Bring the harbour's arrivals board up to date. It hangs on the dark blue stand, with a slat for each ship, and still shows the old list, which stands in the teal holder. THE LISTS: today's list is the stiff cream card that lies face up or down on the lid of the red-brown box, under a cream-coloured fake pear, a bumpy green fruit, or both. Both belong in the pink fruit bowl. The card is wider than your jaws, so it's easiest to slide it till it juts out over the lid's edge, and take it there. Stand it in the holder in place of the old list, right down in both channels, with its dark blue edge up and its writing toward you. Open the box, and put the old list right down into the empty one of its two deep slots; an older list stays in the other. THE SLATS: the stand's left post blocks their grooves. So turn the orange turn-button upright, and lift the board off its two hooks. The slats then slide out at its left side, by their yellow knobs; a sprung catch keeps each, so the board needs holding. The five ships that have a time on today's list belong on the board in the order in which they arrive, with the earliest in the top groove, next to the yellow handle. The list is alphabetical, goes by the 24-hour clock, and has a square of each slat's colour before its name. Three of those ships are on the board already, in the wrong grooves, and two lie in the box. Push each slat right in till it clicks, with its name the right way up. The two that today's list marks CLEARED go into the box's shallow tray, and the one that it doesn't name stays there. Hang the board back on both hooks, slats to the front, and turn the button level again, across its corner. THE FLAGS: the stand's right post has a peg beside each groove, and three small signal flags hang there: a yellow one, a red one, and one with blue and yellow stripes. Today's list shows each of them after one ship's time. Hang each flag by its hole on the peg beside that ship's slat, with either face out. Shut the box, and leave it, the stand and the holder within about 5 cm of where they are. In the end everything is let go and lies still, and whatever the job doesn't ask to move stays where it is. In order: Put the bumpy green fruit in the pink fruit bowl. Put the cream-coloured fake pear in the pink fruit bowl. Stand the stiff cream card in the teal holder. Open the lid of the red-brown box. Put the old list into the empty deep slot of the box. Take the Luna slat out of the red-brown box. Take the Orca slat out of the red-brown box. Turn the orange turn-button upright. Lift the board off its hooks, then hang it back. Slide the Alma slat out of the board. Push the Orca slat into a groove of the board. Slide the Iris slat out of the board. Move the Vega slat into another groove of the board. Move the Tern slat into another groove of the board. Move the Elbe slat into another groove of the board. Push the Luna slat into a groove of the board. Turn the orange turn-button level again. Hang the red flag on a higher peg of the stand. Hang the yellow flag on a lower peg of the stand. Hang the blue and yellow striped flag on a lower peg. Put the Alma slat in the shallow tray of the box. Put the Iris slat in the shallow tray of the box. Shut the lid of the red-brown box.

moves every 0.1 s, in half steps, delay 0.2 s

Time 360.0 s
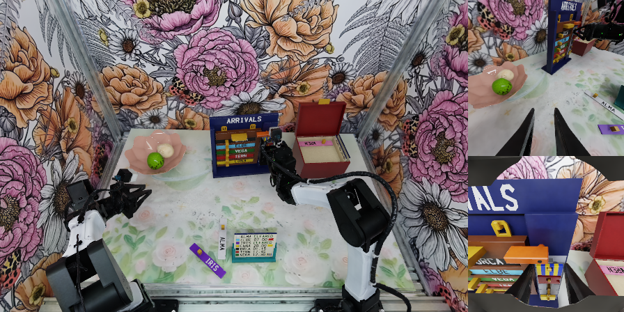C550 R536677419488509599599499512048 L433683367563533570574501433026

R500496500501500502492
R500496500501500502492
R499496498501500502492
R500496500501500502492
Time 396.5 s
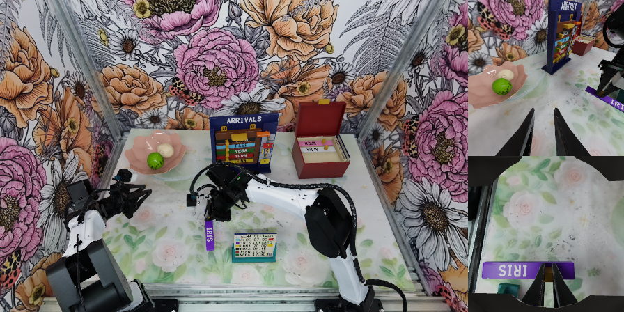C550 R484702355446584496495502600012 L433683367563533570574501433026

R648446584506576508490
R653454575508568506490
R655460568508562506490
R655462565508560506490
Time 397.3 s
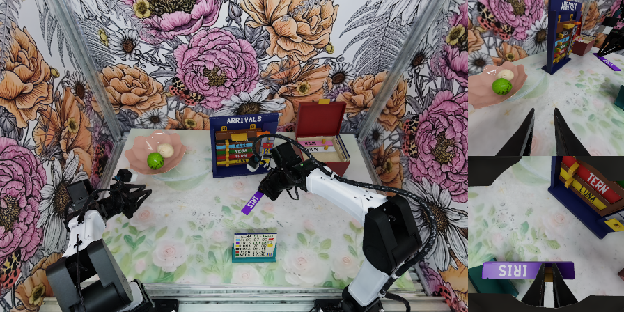C550 R529692375457585531561502580012 L433683367563533570574501433026

R664472547504556499490
R664474545504556499490
R662474543503556500490
R661466547506556500490
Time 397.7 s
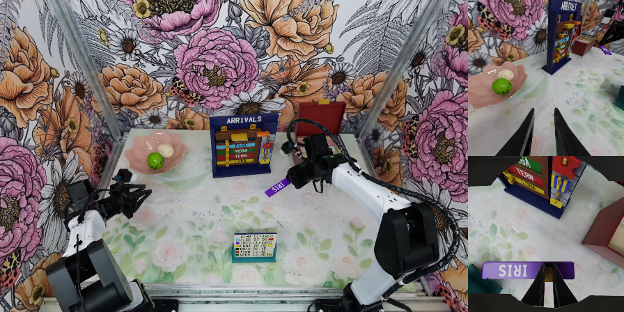C550 R557688386470584545584500555012 L433683367563533570574501433026

R659458557508554501490
R643464576510548499490
R628484586506544498490
R597506596502536499490
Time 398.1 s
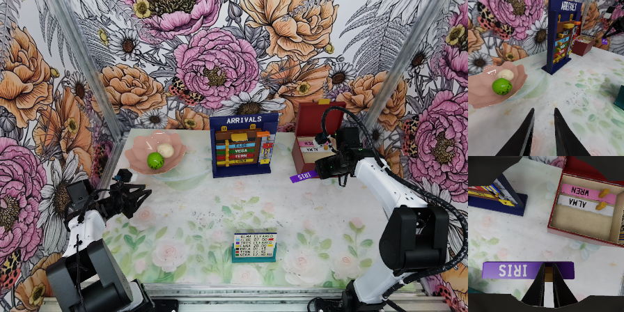C550 R580685391483584551595500532012 L433683367563533570574501433026

R577514600502528499490
R554514604503520500490
R541514604504516499490
R530510582504514499490
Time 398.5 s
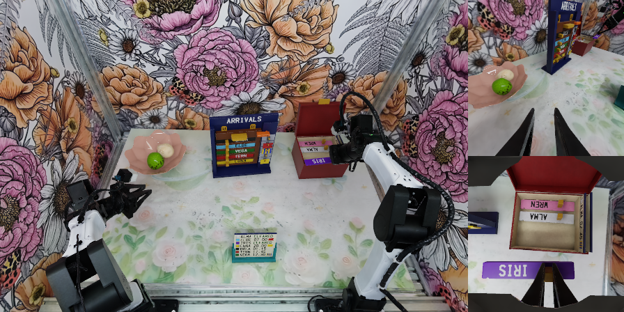C550 R597685408494584553599499512012 L433683367563533570574501433026

R525508560504512499490
R520502530503510500490
R517496517504508499490
R516494510504506499490
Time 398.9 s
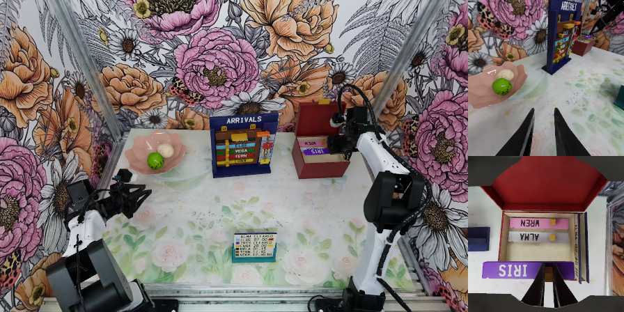C550 R600688420495584554600500509012 L433683367563533570574501433026

R516494510504506499490
R516494510504506499490
R515494511504506499490
R513496510504506499490
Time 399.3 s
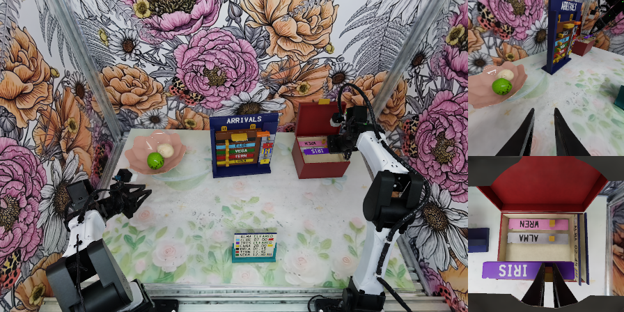C550 R600688420496584553600500508012 L433683367563533570574501433026

R508498509
R504500507
R501500507
R500498506
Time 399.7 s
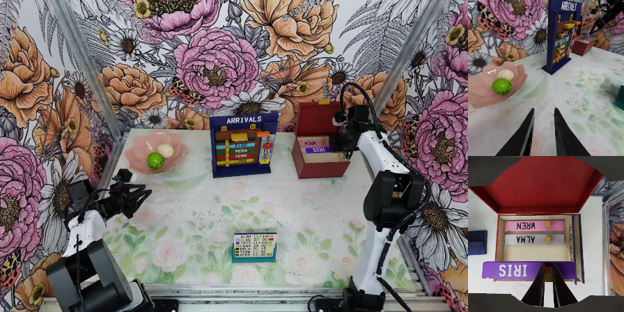C550 R602687421497584554600500506012 L433683367563533570574501433026

hold
hold
hold
hold
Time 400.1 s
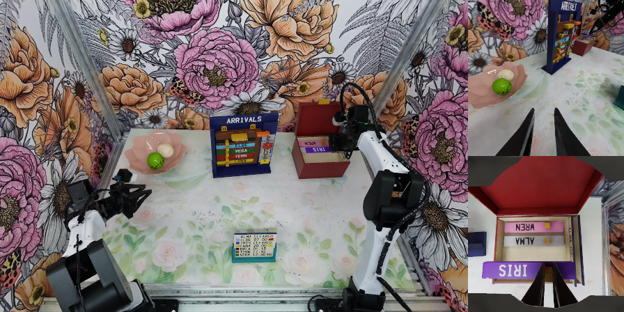C550 R602687422498584555600499505012 L433683367563533570574501433026

hold
R496508501
R493518501
R494528502
R494540500
R495554494
R495560494
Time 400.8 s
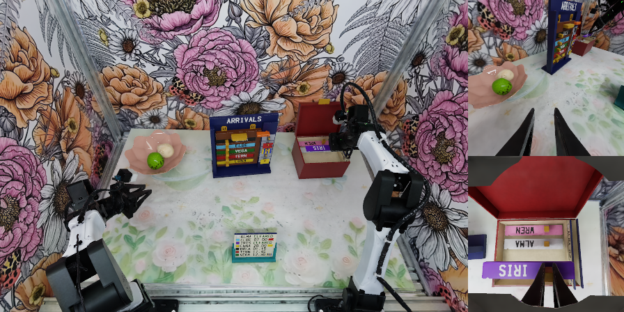C550 R602687423498582557600499505012 L433683367563533570574501433026

R495562494
R493560495
R493550495
R493542495
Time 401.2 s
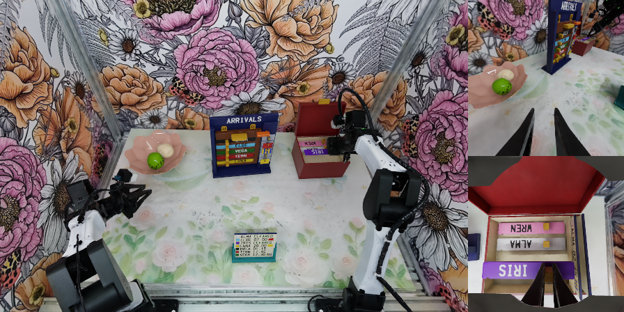C550 R602692423498583556600499505012 L433683367563533570574501433026

R493534495
R494534492
R495532491
R494530490
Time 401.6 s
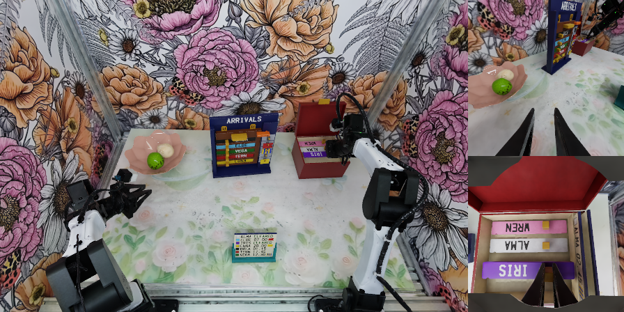C550 R602697423498582557600499504012 L433683367563533570574501433026

R494526490
R492524488
R494524487494498500490
R494526487494498500490
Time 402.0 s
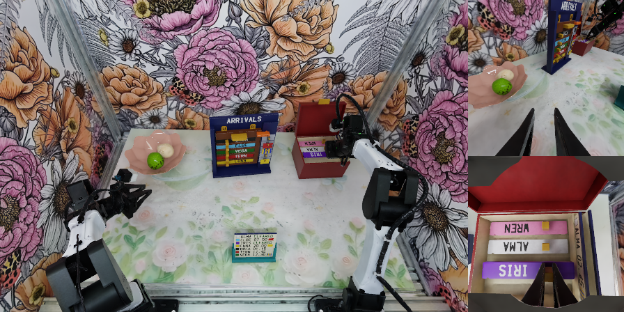C550 R602697424498582558600499504012 L433683367563533570574501433026

R492520488
R495510494
R496502498
R496502498
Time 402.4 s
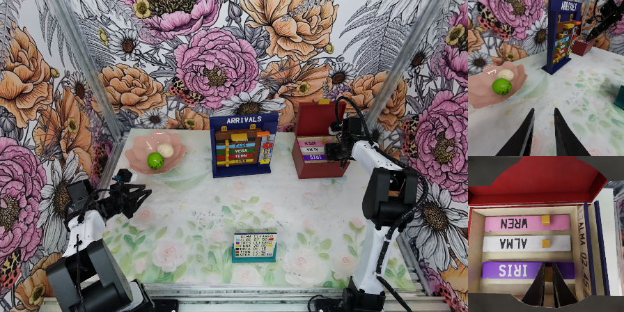C550 R602700422498583556600499504012 L433683367563533570574501433026

R496502495
R496504495
R497502497
R499502496
R499502496
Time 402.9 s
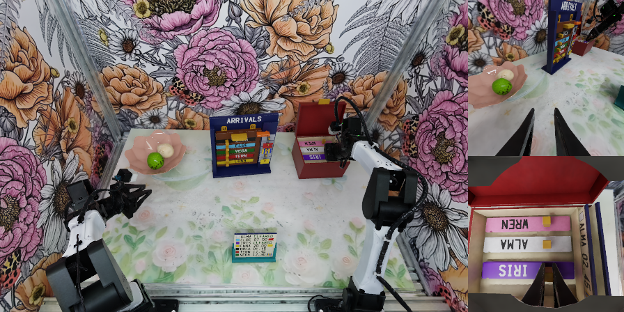C550 R602700423498583556600499504012 L433683367563533570574501433026

R499502496
R499502496
R499502496
R499502496497498500517
R499502496497498500517
R499502496497498500515
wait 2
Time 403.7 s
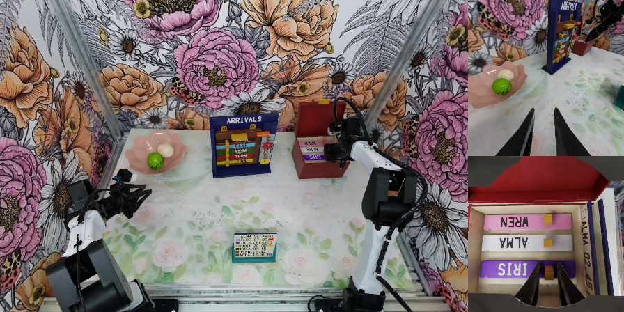C550 R602701422499583555600498505027 L433683367563533570574501433026

hold
R500482497
R503468495
R504448489503502503500
R502428487507502502500
R498394476525502502540
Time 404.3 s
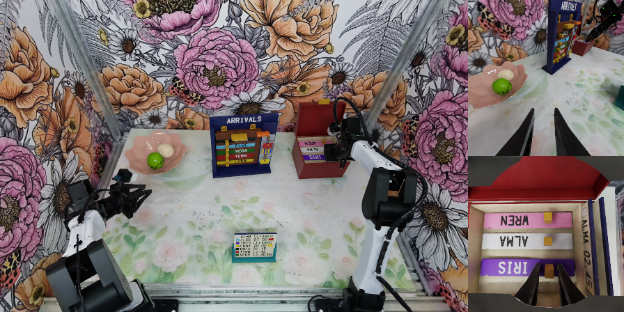C550 R602701421499584554600498505028 L433683367563533570574501433026

R493360467544500502540
R483328480575500505524
R479306512600500507500
R476308565619500507500
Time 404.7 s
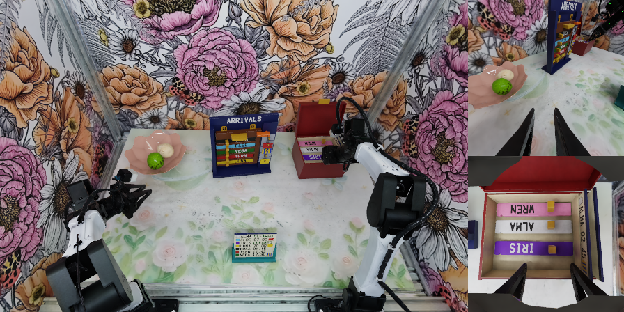C550 R600694413498583556600499506068 L433683367563533570574501433026

R475314600626498509500
R476328641621498510500
R478332660616498509500
R484366660589500509500
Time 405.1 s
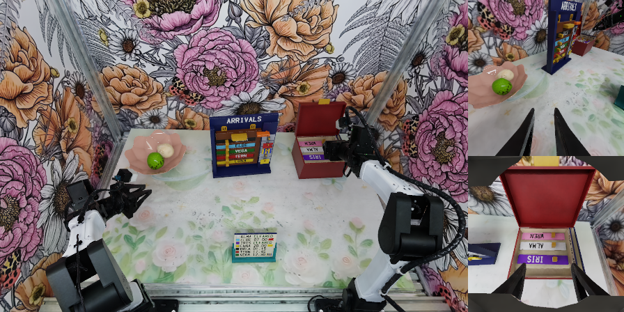C550 R597677418496551586600498506070 L433683367563533570574501433026

R488384647567500508500
R494390605551502507500
R500400571541502505500
R503422537529502504500
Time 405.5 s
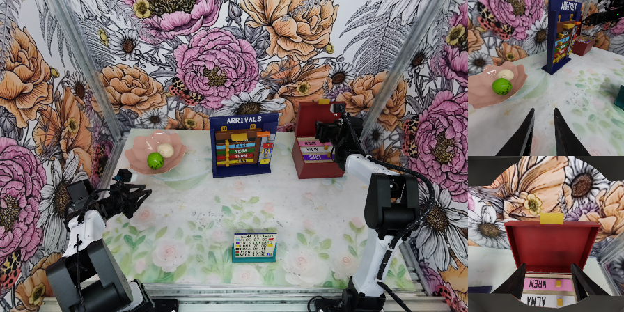C550 R593670442493522597600498507070 L433683367563533570574501433026

R504442520522502505500
R505456512517502504500
R503456510517504504500
R503456510517502504500
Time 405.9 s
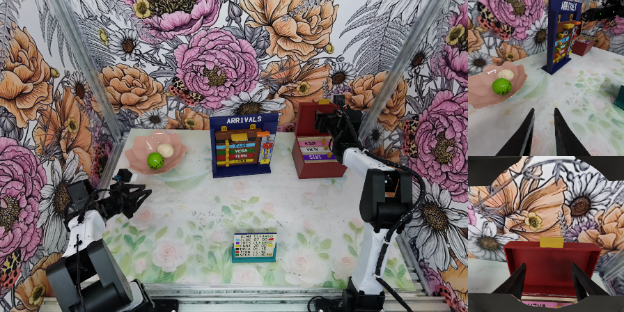C550 R593665447493515599600498508070 L433683367563533570574501433026

R503456510517502504500
R505460509517502504500
R505468506513502502500
R505482503507502502500
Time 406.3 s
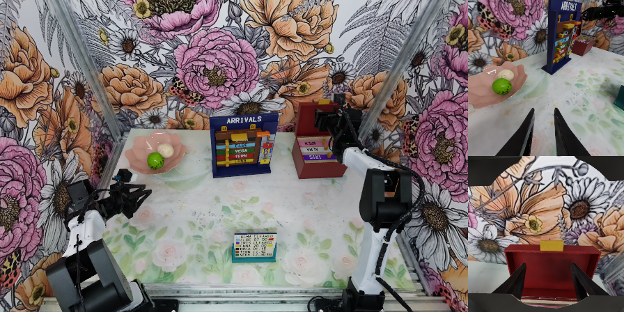C550 R593662448493512599600499507070 L433683367563533570574501433026

R504494502
hold
R503504500
R503506500
